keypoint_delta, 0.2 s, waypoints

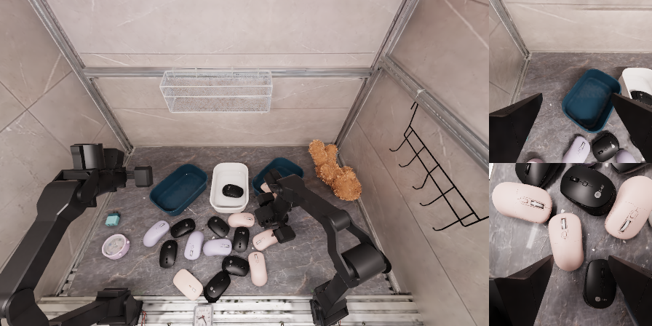R 96 725 307, -22 97 -11, -37 2 93, 68. L -364 520 401, 0 65 76, 100 -1 0, 86. Camera 803, 0 76 65, 100 0 0

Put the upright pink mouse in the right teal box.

R503505482507501497485498497 L500500500501499500501500500
